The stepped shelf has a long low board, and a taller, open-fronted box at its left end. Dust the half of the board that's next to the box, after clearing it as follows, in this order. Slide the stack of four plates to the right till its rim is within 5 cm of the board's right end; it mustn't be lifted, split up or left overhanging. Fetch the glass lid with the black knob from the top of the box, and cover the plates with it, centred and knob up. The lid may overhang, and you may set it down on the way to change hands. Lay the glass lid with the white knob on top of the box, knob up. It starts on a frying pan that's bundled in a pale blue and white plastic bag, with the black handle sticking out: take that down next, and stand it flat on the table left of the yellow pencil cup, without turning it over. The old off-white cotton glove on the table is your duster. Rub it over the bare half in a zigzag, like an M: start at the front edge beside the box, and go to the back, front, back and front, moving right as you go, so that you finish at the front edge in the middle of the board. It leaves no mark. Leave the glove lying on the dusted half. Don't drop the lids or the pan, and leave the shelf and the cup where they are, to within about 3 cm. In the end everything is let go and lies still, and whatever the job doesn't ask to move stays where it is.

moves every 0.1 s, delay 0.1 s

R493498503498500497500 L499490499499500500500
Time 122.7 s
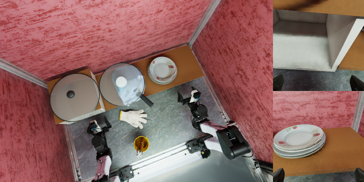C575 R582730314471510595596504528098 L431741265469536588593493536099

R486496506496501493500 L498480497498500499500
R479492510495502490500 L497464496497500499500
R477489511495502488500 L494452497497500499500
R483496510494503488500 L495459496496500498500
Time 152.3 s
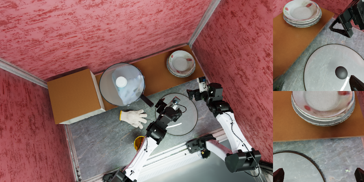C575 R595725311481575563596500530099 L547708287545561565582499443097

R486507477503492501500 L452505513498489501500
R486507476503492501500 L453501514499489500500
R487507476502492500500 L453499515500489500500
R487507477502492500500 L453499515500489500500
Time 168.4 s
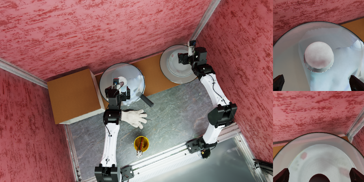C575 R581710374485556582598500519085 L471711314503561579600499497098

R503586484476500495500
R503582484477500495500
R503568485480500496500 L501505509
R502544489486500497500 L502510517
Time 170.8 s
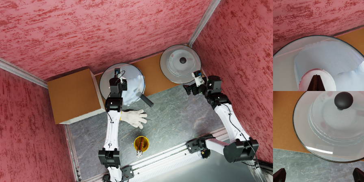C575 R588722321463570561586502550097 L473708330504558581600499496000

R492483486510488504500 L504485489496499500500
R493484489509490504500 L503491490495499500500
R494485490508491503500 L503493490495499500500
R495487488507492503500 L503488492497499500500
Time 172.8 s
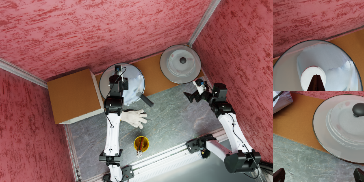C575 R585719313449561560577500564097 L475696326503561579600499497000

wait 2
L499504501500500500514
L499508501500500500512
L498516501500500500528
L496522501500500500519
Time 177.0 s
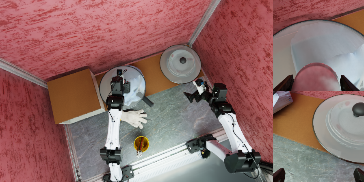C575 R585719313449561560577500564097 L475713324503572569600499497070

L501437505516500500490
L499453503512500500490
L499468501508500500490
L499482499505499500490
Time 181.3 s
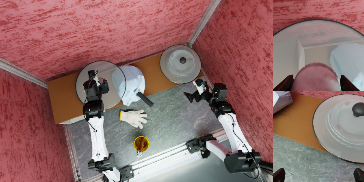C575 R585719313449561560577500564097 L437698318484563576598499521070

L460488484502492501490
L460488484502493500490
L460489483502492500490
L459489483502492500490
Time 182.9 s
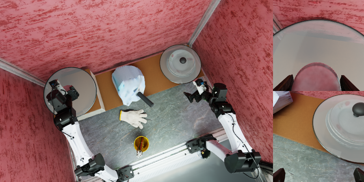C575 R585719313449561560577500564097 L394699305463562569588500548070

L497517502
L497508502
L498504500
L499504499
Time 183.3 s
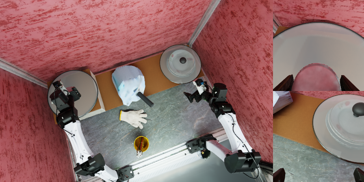C575 R585719313449561560577500564097 L394704306463563568588500548070

L499506499
L500505497
L501504495
L502505494
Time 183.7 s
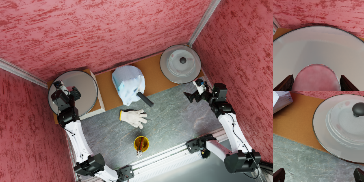C575 R585719313449561560577500564097 L393705307462561570588501547069

L502505494
L502505494
L502505493499500497490
L502505493
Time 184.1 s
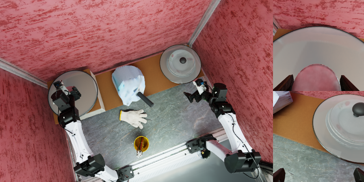C575 R585719313449561560577500564097 L393705308462560570588501547069

L502505493498500497490
L502505493498500497490
L502505494498500497490
L502505494498500497490
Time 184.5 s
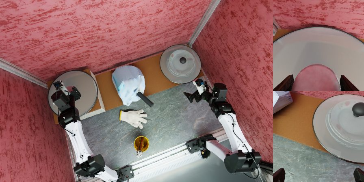C575 R585719313449561560577500564097 L393705307462560571588500547069

L502505495498499497490
L502505496498499498490
L502505496498499498490
L501505497498499498490
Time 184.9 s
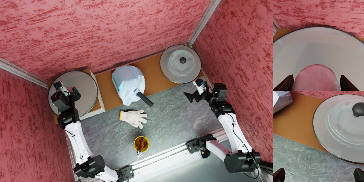C575 R585719313449561560577500564097 L393705307463560571589500547069

L501505498
L501505498
L501505498
L501505498
L501505499
L500505499
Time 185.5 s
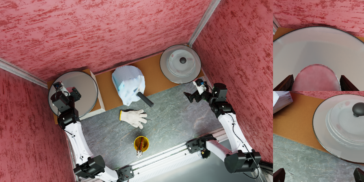C575 R585719313449561560577500564097 L394705306463560571588500547069

L500504499
L500504499
L500504500
L500504500
L500504500
L500504500
L500504500
L500503500
L500503500
L500503500
L500503500
L500503500
L500503501
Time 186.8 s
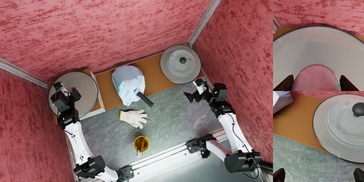C575 R585719313449561560577500564097 L394705306463561570588499547069

L500503501
L500503501499500500530
L500503501500500500530
L500504501499501500526
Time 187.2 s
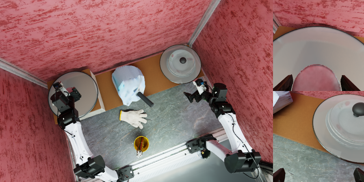C575 R585719313449561560577500564097 L393702306462558572587497549097

L501514499495502501500
L501523499493503500500
L501524499493503500500
L501524499493502500500
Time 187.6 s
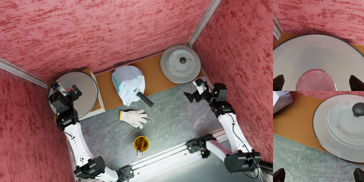C575 R585719313449561560577500564097 L393699306461556573587497549098

L501524499493502499500
L503514495494501498500
L505504492495501498500
L512491486497500498500
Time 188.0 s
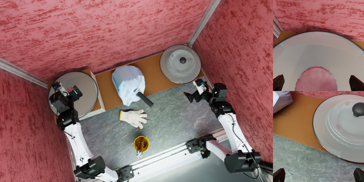C575 R585719313449561560577500564097 L394702305462560571588499547098

L518477481
L529474480500499498500
L538471479502498497500
L547477482502498496500
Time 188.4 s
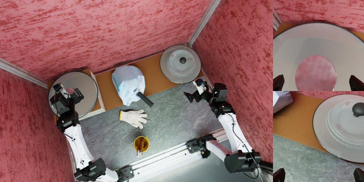C575 R585719313449561560577500564097 L399700300464563569588499547098

L548486485502498496500
L545493485501496495500
L541495485501495495500
L540493485502494495500
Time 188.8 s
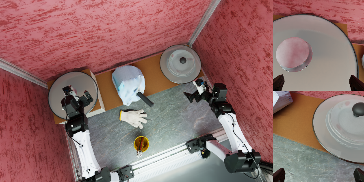C575 R585719313449561560577500564097 L415700297468566568589496546098

L540491484502494496500
L540490483502494496500
L540490483502494496500
L540492483502494495500
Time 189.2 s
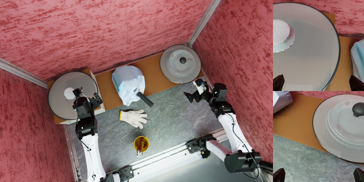C575 R585719313449561560577500564097 L429700293470568567588493547098

L539495483501493495500
L539497485501493495500
L539498486501493495500
L538501487501492495500
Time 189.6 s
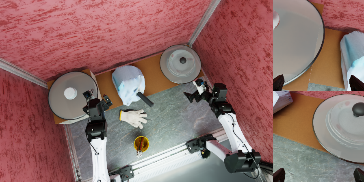C575 R585719313449561560577500564097 L443701291472570566587489549098

L537501487500492495500
L537502489500491495500
L536503490501491495500
L536505492500490495500
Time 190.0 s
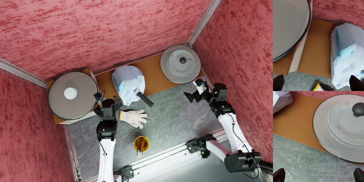C575 R585719313449561560577500564097 L457703289474572565585486551098

L535509494500490495500
L533512497499490496500
L533515501499489496500
L533517504498489496495
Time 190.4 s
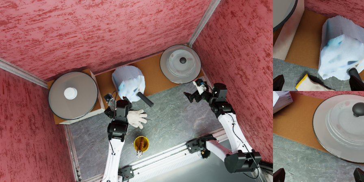C575 R585719313449561560577500564097 L471707288474574563582482554098

L533515506499489496495
L532513507500489496495
L531513507500489496500
L531514508500489496500
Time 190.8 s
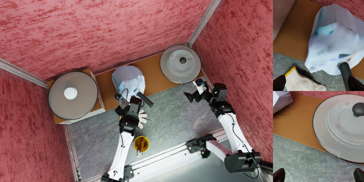C575 R585719313449561560577500564097 L483713291475576560578480559092

L531515508500489497500
L532516508500489497500
L530516507499490497500
L519511503499491499500
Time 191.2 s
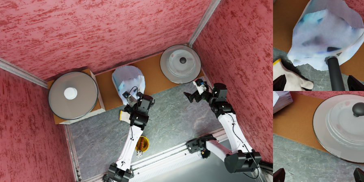C575 R585719313449561560577500564097 L496719295475578557574477564092

L514509502499491499494
L512507501499492500494
L514507502500493500500
L513509500499494501500
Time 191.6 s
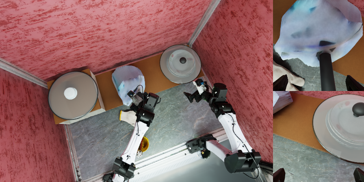C575 R585719313449561560577500564097 L502721297475579556570474567087

L507507498499495501500
L504505499499495502500
L503503499500495502500
L505503501500495502500
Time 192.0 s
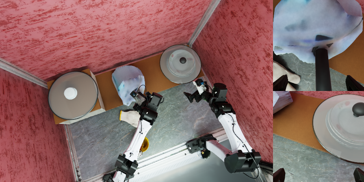C575 R585719313449561560577500564097 L505723297475580555568474569087

L506505499499496502500
L506506499499496502500
L505506499499496502500
L503504498499496502500
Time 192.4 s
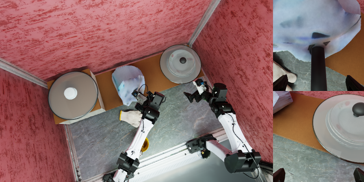C575 R585719313449561560577500564097 L507725298475580554567473570086

L501503498499497503500
L498502497499497503500
L498501497499497503500
L498501498500497503500
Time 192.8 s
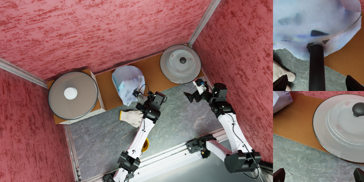C575 R585719313449561560577500564097 L508725298475580554566474570086

L498501498500498503500
L498502498499498503500
L498502498
L498501499
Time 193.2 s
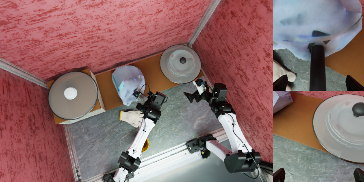C575 R585719313449561560577500564097 L508725297472580553565475572086

hold
hold
hold
hold
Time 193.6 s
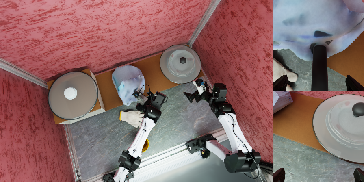C575 R585719313449561560577500564097 L507726297471580553565476572086

hold
L506506501501501499507
L511514500501501499507
L510522504501501499496
L506528507500501500493
L500528513500500500485
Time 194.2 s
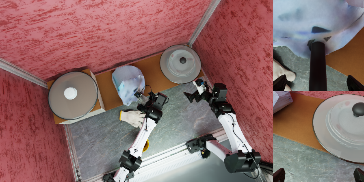C575 R585719313449561560577500564097 L510729297472580553566475571086

L495528515500500500489
L493527515500500500482
L490525516500500500488
L490521514500500499488
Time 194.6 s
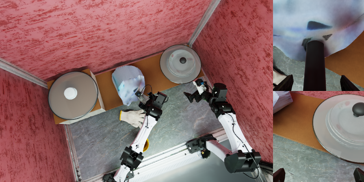C575 R585719313449561560577500564097 L510736301472579554565475571064

L492519511500501499494
L495514507499501499460
L497511504499501499460
L498509503499501499460
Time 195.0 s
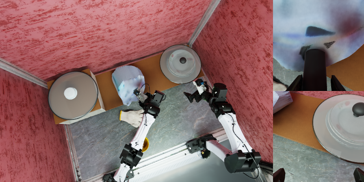C575 R585719313449561560577500564097 L508738303471579554565475572033

L499509503499502499467
L499509503499502499467
L499509503499502499467
L499502503500501500490
L499495503501501501490
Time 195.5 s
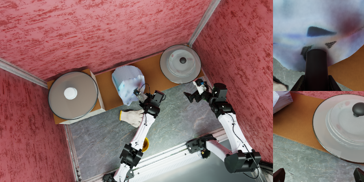C575 R585719313449561560577500564097 L508738303471579554565475572033

L498480501503501503490
L498465500504500505490
L495450492506501506490
L493436483507502507490
L488424471509502507490
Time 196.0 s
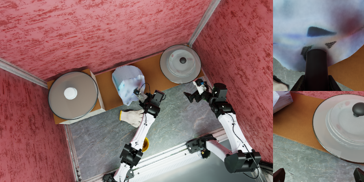C575 R585719313449561560577500564097 L508738303471579553566476572033

L488426472509502507490
L490429481511500506490
L488419485516500505490
L488422494518499504490
